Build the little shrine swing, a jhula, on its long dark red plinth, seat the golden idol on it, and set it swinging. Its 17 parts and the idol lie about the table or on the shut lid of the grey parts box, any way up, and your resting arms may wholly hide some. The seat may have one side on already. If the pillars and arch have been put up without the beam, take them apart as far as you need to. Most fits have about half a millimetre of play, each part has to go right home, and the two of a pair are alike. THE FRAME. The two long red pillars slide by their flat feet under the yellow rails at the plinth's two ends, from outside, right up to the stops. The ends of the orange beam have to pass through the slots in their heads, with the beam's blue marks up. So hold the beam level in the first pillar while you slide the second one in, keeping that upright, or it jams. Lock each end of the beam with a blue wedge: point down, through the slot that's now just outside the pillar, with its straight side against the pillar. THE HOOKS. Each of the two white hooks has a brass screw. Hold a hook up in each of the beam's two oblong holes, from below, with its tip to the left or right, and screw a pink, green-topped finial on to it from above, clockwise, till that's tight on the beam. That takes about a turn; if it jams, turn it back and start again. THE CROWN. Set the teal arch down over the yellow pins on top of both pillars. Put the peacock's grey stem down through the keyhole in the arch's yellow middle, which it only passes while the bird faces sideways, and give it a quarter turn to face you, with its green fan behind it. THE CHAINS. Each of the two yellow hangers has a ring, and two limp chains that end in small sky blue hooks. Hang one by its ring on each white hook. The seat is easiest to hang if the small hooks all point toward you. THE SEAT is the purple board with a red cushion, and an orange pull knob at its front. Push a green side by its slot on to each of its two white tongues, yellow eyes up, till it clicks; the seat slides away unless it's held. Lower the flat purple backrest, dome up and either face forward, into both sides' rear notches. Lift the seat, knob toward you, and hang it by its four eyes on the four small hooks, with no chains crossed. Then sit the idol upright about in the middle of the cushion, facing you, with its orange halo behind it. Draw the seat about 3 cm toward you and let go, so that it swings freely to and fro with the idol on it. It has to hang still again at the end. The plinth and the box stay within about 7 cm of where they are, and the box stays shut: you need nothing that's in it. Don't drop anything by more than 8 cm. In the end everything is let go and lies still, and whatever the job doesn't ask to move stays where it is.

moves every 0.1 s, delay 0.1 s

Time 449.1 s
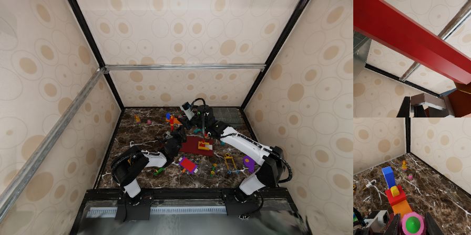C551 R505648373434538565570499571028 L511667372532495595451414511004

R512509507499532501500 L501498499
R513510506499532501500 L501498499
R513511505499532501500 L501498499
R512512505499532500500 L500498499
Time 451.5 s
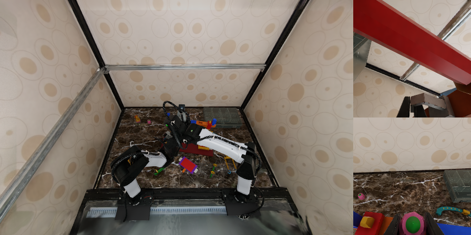C551 R507647373506538592600501493028 L511667372533494594451413512004

L499498500
L499498500
L499498500
L499498500
L499498500
L500498500
R500501499499500499490 L500498499
R502502498 L499498500
R503503499495499497529 L499498500
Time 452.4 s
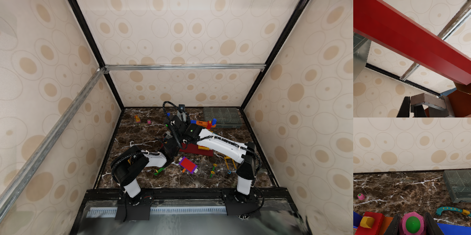C551 R507647373506538592600501493028 L511667372533494594451413512004

R504505500491499496530 L499498500
R502497502489498498519 L500498499
R505490507489499500500 L499498500
R505481507494492502500 L499498500
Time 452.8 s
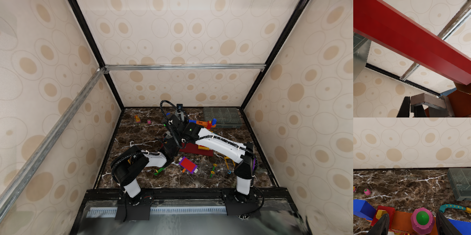C551 R503645372501543590600502498056 L511667372532494594451413511004

R502475505499484505500 L499498500
R499478502502472503500 L500498499
R496476499504462503500 L500498499
R496477497505456502500 L500498500
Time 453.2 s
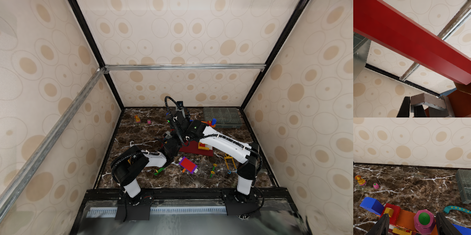C551 R502643371478546586597504523056 L511667372532494595451414511004

R496478496506453501500 L499498500
R498482495507453500500 L499498500
R499484493507454500500 L500498500
R498489492505455499500 L500498499
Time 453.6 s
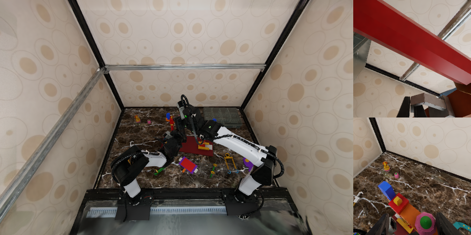C551 R502643370449546572583504556056 L511667372532494595451413511004

R497492492503456499500 L500498500
R499492488503455500500 L499498500
R502493486502455500500 L499498500
R504496486501454501500 L500498500
